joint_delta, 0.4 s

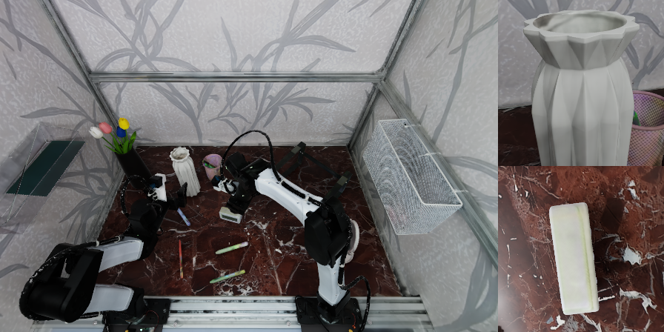R joints 40 111 97 -60 -7 -26, 319 -11 140, 14 27 -95, 91 -41 1, 65. L joints -11 79 19 56 -1 0, 378 227 181, 98 -19 -8, -19 -98 0, 93. Camera -119 -54 885, 64 0 -77, 0 -100 0

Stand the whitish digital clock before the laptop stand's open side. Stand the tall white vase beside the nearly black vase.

R507531484568498510501 L495581559518494500501
